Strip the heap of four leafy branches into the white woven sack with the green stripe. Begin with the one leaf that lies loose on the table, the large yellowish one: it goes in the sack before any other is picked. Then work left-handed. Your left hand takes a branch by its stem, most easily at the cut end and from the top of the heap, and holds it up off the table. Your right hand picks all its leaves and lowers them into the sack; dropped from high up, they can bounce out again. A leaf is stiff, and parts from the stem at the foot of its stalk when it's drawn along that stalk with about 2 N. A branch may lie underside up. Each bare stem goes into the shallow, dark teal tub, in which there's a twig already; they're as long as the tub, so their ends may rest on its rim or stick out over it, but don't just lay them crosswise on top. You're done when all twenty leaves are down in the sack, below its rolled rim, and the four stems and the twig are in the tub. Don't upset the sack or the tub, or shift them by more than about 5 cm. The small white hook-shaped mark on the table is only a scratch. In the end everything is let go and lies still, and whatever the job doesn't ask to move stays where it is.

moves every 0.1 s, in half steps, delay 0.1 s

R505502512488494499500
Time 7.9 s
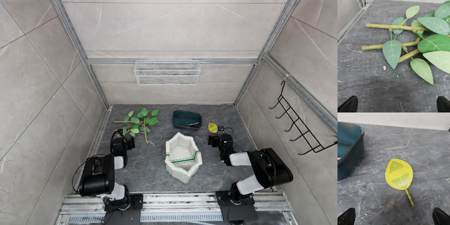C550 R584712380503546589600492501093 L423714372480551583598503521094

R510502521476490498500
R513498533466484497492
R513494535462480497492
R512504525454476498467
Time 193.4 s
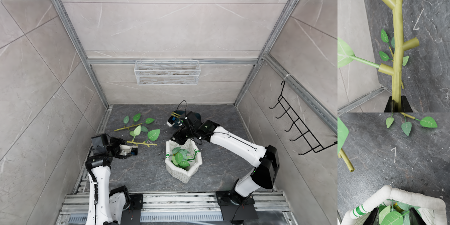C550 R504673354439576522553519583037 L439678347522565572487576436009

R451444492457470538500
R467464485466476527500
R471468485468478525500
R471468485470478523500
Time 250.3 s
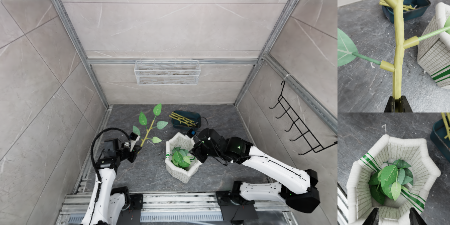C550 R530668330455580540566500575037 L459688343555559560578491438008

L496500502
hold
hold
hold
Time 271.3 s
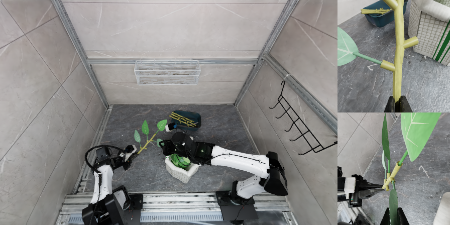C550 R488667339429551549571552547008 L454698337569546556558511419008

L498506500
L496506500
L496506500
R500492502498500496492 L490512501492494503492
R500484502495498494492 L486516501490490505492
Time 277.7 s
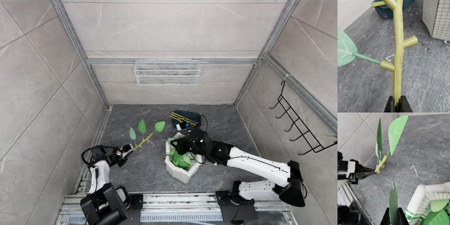C550 R506665338427552545568543559008 L443699344559551563553534422008

R573546486508492455492 L453468536539516535492
R571550488508492455492 L457472534535514531492
R563560488508490453492 L464474527531512527492
R557566489506490453492 L470476523526512524492
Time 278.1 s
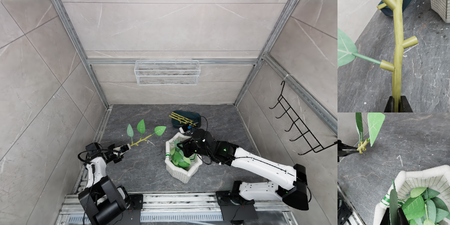C550 R514671337436563544572527564008 L437696348555549567542553427009

R545570492506490453492 L476478520522510518492
R538572493506490453492 L478480518517508515492
R528578494504490453492 L481482514515506511492
R521582492502490456492 L483482514513504509492
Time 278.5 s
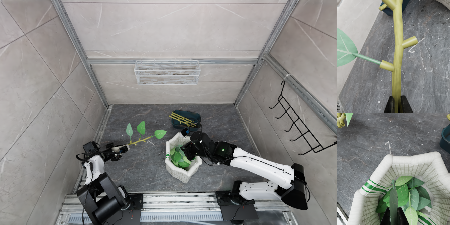C550 R519681338448573544573511568008 L434695350554548569534563430009

R517578492500490458492 L487486511508502505492
R513574489500490460492 L489486509506502503492
R511560489501490466492 L491488509
R513548489499492470492 L491488507
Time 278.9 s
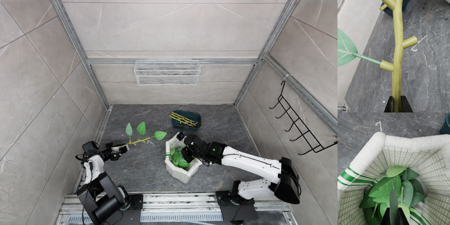C550 R519692338460581542570498571008 L433694351554547570531566431009

R515530491500496478492 L493488507
R515518491501498484492 L493488507
R513508489499498490530 L494490505
R511504489499498492530 L498496500
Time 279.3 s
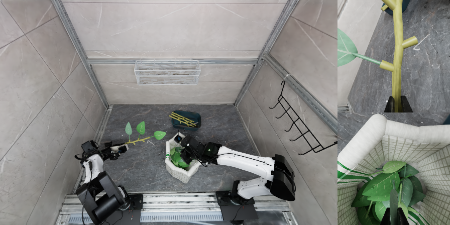C550 R519694338464583542569494572011 L432693351554546570531567432009

R498482496492494503523
R484460505487490513500 L502502498
R467434515482486526500
R456416522479484536500
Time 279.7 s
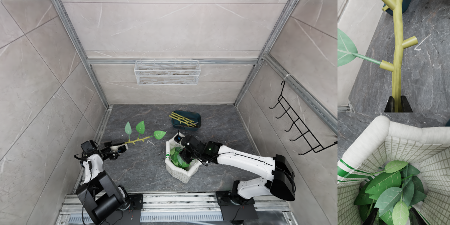C550 R519692338461583539568498574037 L432693352554546570531567432009

R463438509482486528500
R462444501480482528500
R458440500477480530500
R466446501480484526500
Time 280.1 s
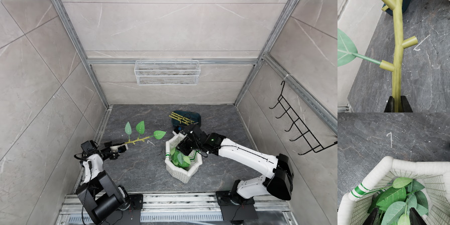C550 R513681343445578530563515576037 L432693351554546570531566432009

R462434505481484530500
R460430502479480532500
R466440501482484528500
R466440503482484528500
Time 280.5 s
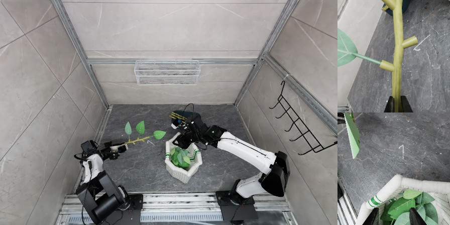C550 R508674347435572523557527577037 L432693351554546570531566432009

R468442497482482528500
R466440503480484528500
R476450498484488523500
R477456494486488519500
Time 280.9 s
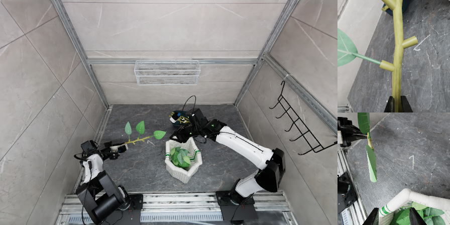C550 R504666350425565514549539578037 L432693351554546570531566432009

R479460494485490517500
R480460500487492517500
R486464499487492515500
R488468497487492515500
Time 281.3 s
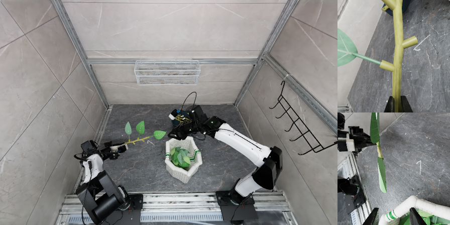C550 R501663350421561510544544578037 L432693351554546570531566432009

R486466499489492515500
R486466499489494513500
R486466499491494513500
R490472497493496511500
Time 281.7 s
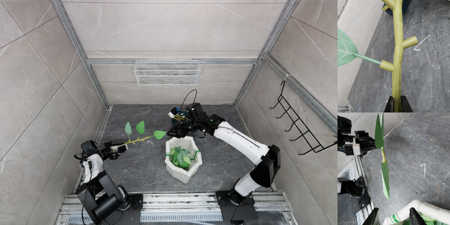C550 R500660352418557506540549577037 L432693351554546570531566432009

R493478495493496509500
R495480494495496507500
R495480494495496507500
R496480496495498507500
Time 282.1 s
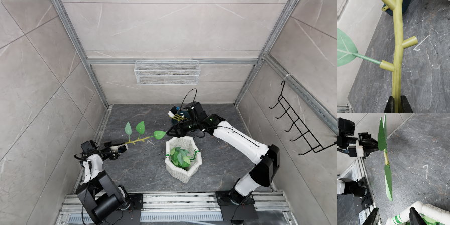C550 R499660351418556505539550577037 L432693351554546570531566432009

R498484496496498504500
R500492496
R500498496
hold
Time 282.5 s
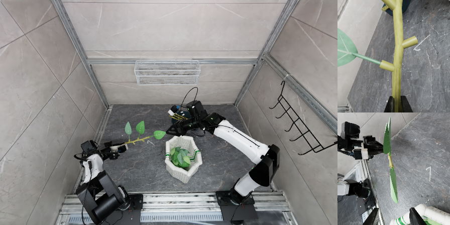C550 R499657351416554504537552577037 L432693351554546570531566432009

R502504498
hold
hold
hold
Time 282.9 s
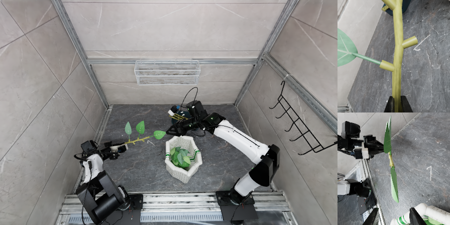C550 R499657351416554503537553577037 L432693351554546570531566432009

R486512503495500494500
R474522504489500489500
R460532504487502487500
R456538500487502485500
R455536492493502489500
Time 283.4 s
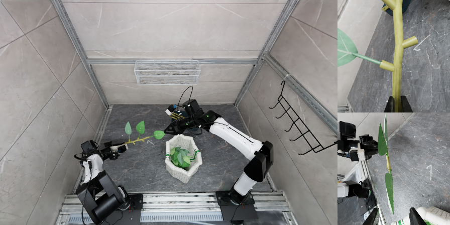C550 R495660353418558501539555574037 L432693351554546570531566432009

R455530496497502494500
R462524499
R464516505
R468510507506504501500
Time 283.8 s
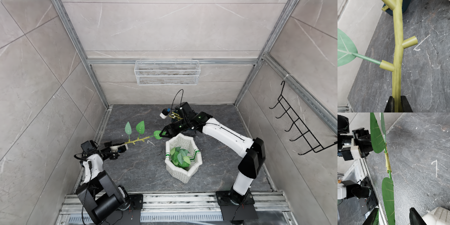C550 R489667351421561497542557571037 L432693351554546570531566432009

R472504506508502501500
R478498506508502503462
R484494505508502503462
R488494505506502501484
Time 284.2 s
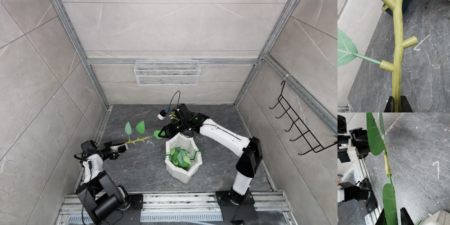C550 R487668351421562498542556571013 L432693351554546570532566432009

R490492501502500504491
R488488495501498506491
R487482491501496508491
R501470488501496508491
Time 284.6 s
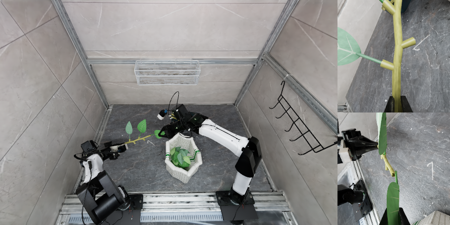C550 R487670353423564502546553571010 L432693351554547570533565431008

R513460489501496508491 L500500500
R519456488501496508491 L498500500502500502492
R522450482501496508491 L498502500
R526444480501496508491 L496504500500498504492
R530440479503496508491 L494504501
R534438479503496508491 L492506501
R534436481503496510491 L488510501499496506492
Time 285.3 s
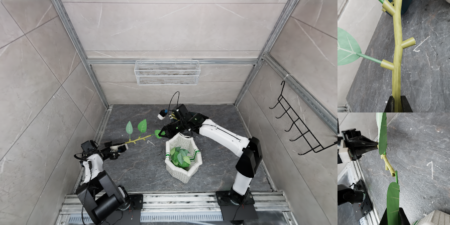C550 R487669353423564502546553571010 L433692351555545570532566432009

R536436481503496510491 L482514502497494508492
R538434481503496510491 L478518502493490511492
R536436481503496510491 L476520502493490513492
R530438481505494510490 L472524500489488513492
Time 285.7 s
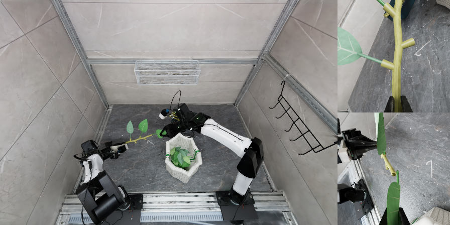C550 R491665352422562501545555570010 L433691352556543570531568433008

R519458484507496505491 L478522498489488509492
R516486495 L484520497488490505492
R516502499503502494491 L488518497490492505492
R516502501505502493491 L492516497490492503492
